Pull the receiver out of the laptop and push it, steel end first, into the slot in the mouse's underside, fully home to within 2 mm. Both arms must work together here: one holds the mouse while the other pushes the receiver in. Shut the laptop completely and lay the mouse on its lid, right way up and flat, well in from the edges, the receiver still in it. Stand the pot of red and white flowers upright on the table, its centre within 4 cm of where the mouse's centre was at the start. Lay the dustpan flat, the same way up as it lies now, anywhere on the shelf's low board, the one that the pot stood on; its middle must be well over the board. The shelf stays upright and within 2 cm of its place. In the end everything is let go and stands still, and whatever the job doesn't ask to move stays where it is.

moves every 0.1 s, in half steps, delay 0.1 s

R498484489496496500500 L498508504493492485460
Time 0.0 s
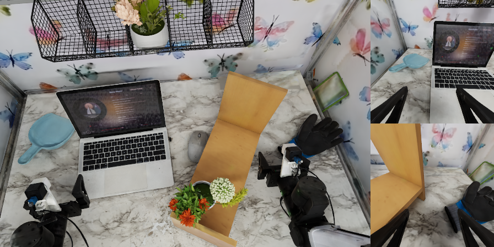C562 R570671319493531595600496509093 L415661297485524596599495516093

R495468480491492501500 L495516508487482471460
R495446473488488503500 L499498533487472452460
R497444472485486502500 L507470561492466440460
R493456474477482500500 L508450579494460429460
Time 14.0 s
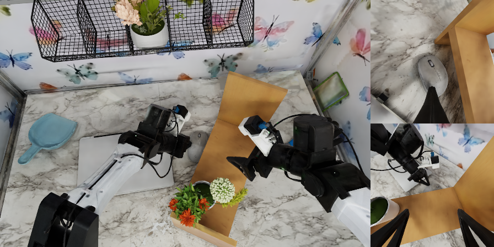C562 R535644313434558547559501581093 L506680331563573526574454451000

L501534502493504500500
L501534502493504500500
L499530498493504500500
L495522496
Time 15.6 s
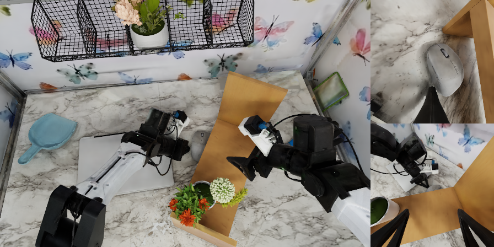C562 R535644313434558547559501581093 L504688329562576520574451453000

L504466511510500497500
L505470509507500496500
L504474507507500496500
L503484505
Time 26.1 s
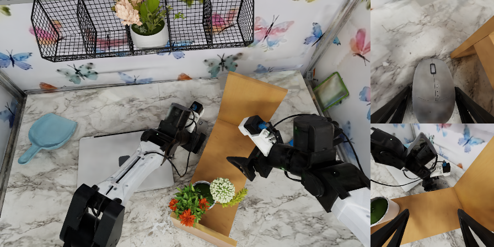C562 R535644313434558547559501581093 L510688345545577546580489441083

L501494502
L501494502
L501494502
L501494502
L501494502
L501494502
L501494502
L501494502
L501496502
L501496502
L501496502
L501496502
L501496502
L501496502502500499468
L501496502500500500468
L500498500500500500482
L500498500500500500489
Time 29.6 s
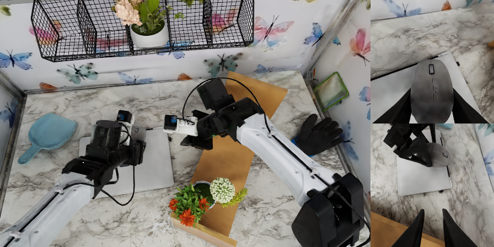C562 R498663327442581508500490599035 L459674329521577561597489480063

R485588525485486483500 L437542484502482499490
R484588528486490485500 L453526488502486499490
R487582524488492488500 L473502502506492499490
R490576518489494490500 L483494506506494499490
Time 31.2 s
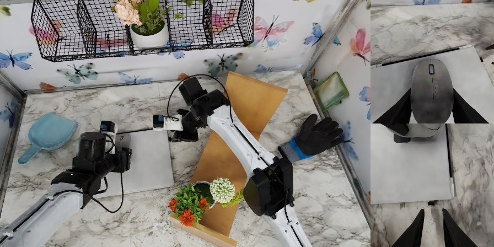C562 R491684338449586499491496600035 L448680326516576563599489489063

L499504498
L499504498
hold
L499504498
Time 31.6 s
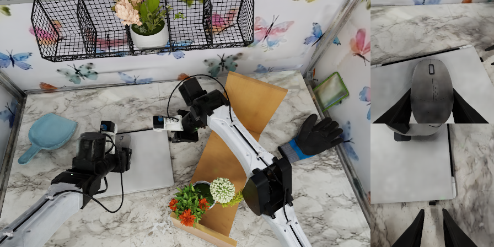C562 R491684338450586498491497600035 L448680326516576563599489489063

hold
hold
hold
hold
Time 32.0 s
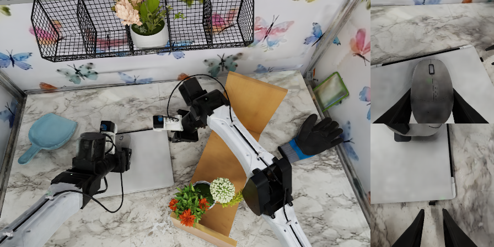C562 R491684338450586498491497600035 L448680326516576563599489489063

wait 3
R496506498 L502512499
R493512497 L502520499
R491518496500498500500 L500532496496500500490
R489514497 L499540491494500501490
R490516499500498500500 L497564472481500504490
R493524500 L492588451471500506490
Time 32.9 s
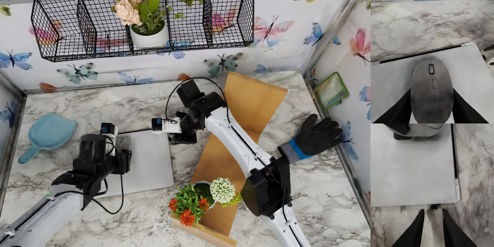C562 R490687337450586497490497599035 L448684324515578561599489490063

R497530499 L487614417453498507490
R502528496498500497500 L481648376433498510490
R502518499 L473678332413498515490
R503518498 L468704288395498516490
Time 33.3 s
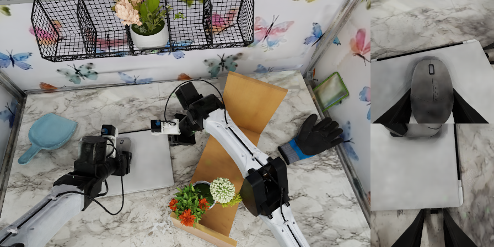C562 R489689337450586496490498599035 L448684324515577561599489490063

R503516498 L466702289395498516490
R503516498 L467700291395498516490
R503516498 L468690295400498516490
R503516498 L469688297400498516490
R503516498 L469686297400498516490
R503516498 L469688297400498516490
R503516498 L469686297400498516490
R503516498 L469686297400498516490
R503516498498502497495 L469686297400498516490
R503516498498502497495 L469686297400498516490
R503516498498502497490 L469686297400498516490
R504516500500500496490 L469686297400498516490
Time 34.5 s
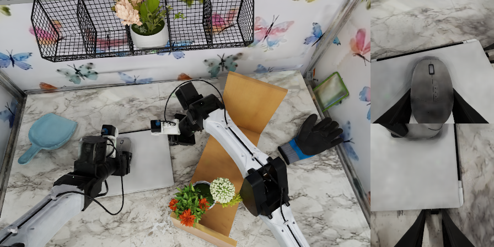C562 R489689336449586496489498599029 L448684324515578561599489489063

R503516501500500496490 L469686297400498516490
R505514501500502496490 L469686297400498516490
R504514500500502496490 L469686297400498516490
R507516496498502497492 L469686297400498516490
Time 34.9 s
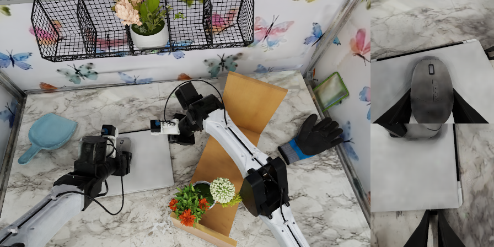C562 R488689337449586497489497599014 L448684324515578561599489489063

R507516496495500496494 L469686297400498516490
R506516494495500496495 L469686297400498516490
R506514494495500496495 L469686297400498516490
R506516494497500495505 L469686297400498516490
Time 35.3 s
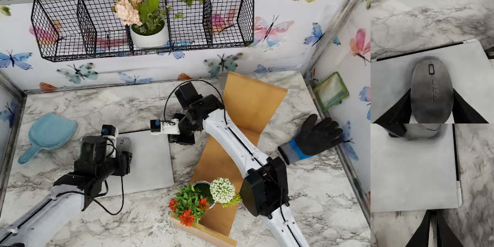C562 R488689337449586497490497599013 L448684324515578561599489489063

R507516496 L469686297400498516490
R506514494 L469686297400498516490
R506514494 L469686297400498516490
R506514494 L469686297400498516490
R506514494 L469686297400498516490
R506514494 L469686297400498516490
R506514494 L469686297400498516490
R526502505499504494500 L458688294399494519490
R545492517499510491500 L448690291397492523490
R567480525501514486500 L437690288396488525490
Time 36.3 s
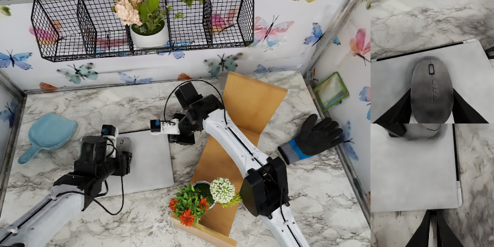C562 R488689337449586498490497599013 L448684324515578561599489489063

R580468531502516485500 L428692284395486528490
R578470532502516485500 L429692286395486528490
R574470530502516485500 L431692285395486528490
R566470528503514486500 L431692285395486528490
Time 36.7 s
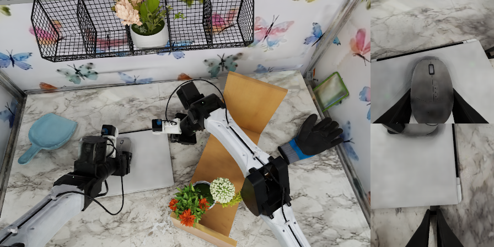C562 R491689338451587498491498600013 L448684324515578561599489489063

R548470522505510490500 L431692285395486528490
R521460511505504497500 L440692289396490525490
R503452505507500503500 L451690291397492523490
R487446501507498508500 L460688295399494519490
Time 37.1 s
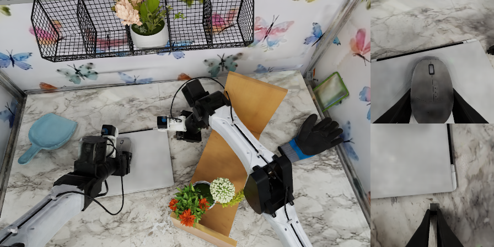C562 R495689340455589500495497600013 L448684324515578561599489489063

R470438497508494516500 L470686296400498516490
R473438498507494515500 L469686297400498516490
R478440502507496515500 L469686297400498516490
R478438502507496515500 L469686297400498516490
R478446502507496515500 L469686297400498516490
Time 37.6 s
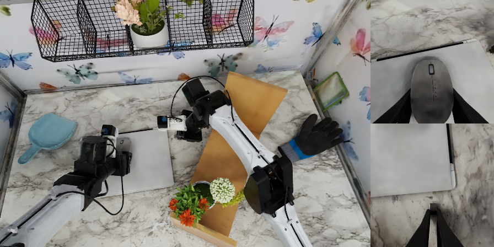C562 R496688340455589500495497600013 L448684324515578561599489489063

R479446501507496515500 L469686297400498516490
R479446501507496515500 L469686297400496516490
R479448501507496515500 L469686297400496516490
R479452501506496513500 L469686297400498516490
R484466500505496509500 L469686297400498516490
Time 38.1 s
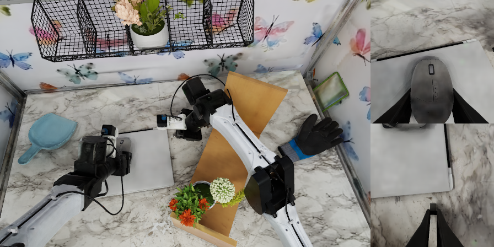C562 R494684340452587502494495600013 L448684324515578561599489489063

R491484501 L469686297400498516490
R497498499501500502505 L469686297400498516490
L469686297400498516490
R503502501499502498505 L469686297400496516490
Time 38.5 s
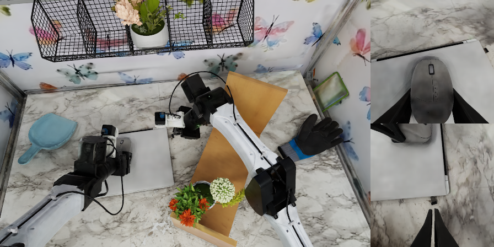C562 R493682340449586502493494600004 L448684324515578561599489489063

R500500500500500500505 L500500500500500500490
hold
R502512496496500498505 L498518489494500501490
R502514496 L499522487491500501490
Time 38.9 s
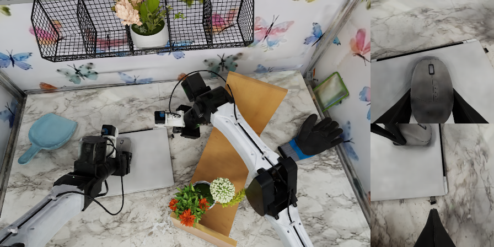C562 R492680340449586503493492599000 L448684324515577561599489489063

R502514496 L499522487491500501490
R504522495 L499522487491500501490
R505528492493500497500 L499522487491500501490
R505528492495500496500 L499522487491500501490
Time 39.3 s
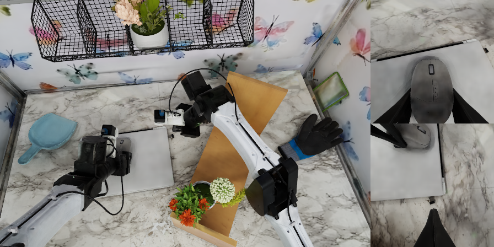C562 R492678341448585504493491599000 L448684324515577561599489489063

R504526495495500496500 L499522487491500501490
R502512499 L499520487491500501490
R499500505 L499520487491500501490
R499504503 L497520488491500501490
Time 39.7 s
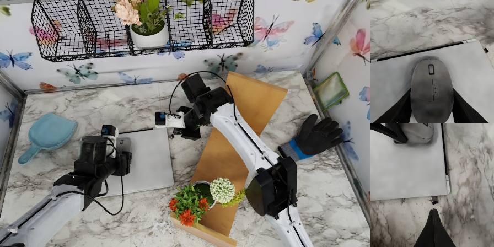C562 R493681339449586501493494600000 L448684324515577561599489489063

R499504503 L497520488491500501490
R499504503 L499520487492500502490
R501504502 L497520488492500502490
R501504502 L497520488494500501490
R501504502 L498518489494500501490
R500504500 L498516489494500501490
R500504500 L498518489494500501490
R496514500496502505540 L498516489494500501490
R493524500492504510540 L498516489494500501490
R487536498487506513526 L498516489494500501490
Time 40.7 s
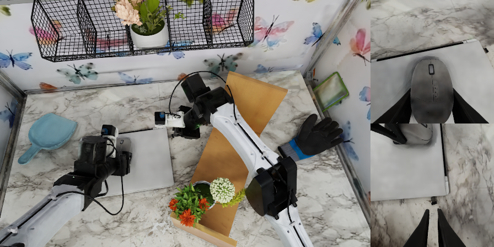C562 R492682340449586502493493600040 L448684324515577561599489489063

R484536496483508518500 L498518489494500501490
R486528499487508517500 L498516489494500501490
R491534496487506513500 L498516489494500501490
R496530498491504508500 L498516489494500501490
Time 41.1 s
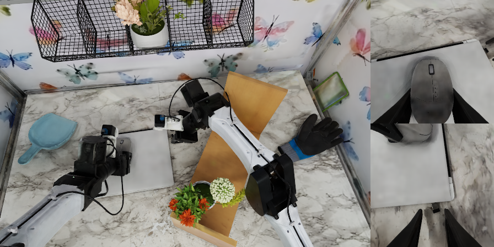C562 R490689338445583498495499600042 L448684324515577561599489489063

R496520500494504506500 L498516489494500501490
R501522497491504505500 L498516489494500501490
R504522495492504502500 L498518489494500501490
R508522493491504501500 L498516489494500501490
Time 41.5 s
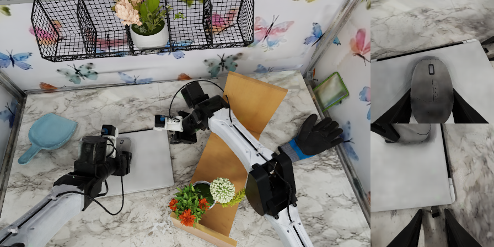C562 R489689340442581499495498600042 L448684324515577561599489489063

R509522492492504498500 L498516489494500501490
R510522494492504495500 L498516489494500501490
R512522493492504495500 L498518489494500501490
R512522493492504495500 L498518489494500501490
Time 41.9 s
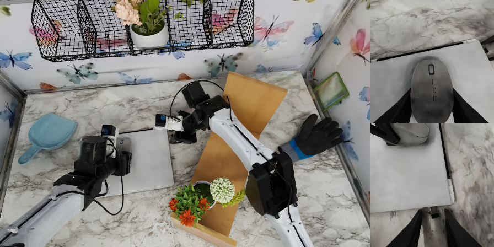C562 R489689340440580498496499600042 L448684324515577561599489489063

R512520493494504494500 L498516489494500501490
R510520494493502492500 L498516489494500501490
R509520492495502491500 L499516491494500501490
R509520492495502491500 L498516489494500501490
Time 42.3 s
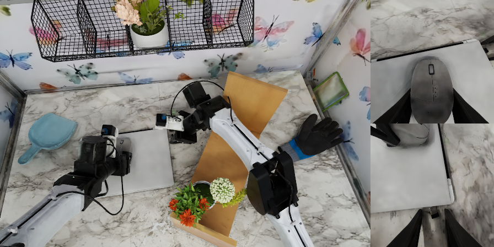C562 R489689340440580498496500600042 L448684324515577561599489489063

R509520492495502491500 L498516489494500501490
R509520492496500493500 L498518489494500501490
R509506492497500495500 L498516489494500501490
R510492494 L498516489494500501490
R510488494 L498516489494500501490
R510482497498500497500 L498516489494500501490
R508484498 L498516489494500501490
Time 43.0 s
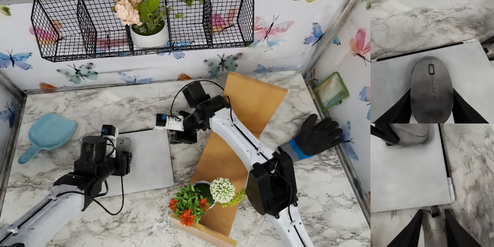C562 R489689339441581498497501600042 L448684324515577561599489489063

R503484501 L498518489494500501490
R501486502 L498516489494500501490
R501488502 L498516489494500501490
R499494503 L498518489494500501490
R501500502 L498518489494500501490
R503506501 L498516489494500501490
R504512500 L498516489494500501490
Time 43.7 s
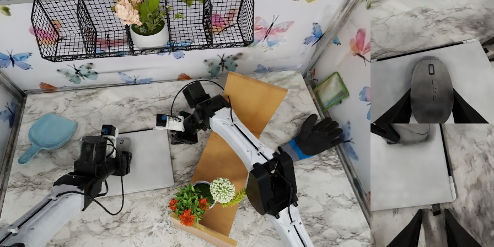C562 R490689339441581497497501600042 L448684324515577561599489489063

R505512497 L498518489494500501490
R505512497 L498518489494500501490
R505512497 L498516489494500501490
R505512497 L498516489494500501490
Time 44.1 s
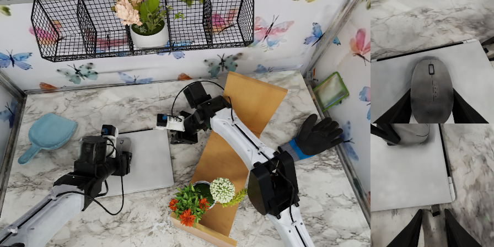C562 R490689339440580498497501600042 L448684324515577561599489489063

R505512497 L498516489494500501490
R505512497 L498518489494500501490
R505512497 L498518489494500501490
R505512497 L498516489494500501490
R505512497499500494460 L498516489494500501490
R505512497499500494460 L498516489494500501490
R505512497499500494480 L498516489494500501490
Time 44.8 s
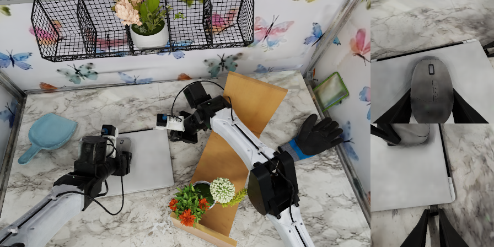C562 R490689339440580498497501600014 L448684324515577561599489489063

R505512497498500497488 L498516489494500501490
R505512497498500497488 L498518489494500501490
R505512497498500497488 L498518489494500501490
R505510497 L498516489494500501490
R503510498 L498516489494500501490
R503510498 L498516489494500501490
R503510498 L498518489494500501490
R503510498 L498518489494500501490
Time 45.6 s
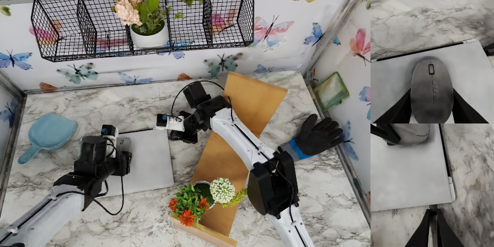C562 R490689339440580497497501600014 L448684324515577561599489489063

R503510498 L498516489494500501490
R503510498 L498516489494500501490
R503510498 L498518489494500501490
R503476498502500499490 L500492484493500500490
R504444495503502501490 L498466478493500500490
R507408496504506502490 L507444477489498493490
R509374495505512504490 L515422482487496487490
R518346487503524505490 L541394510495494465490
R520318483502532511490 L564364541506492448490
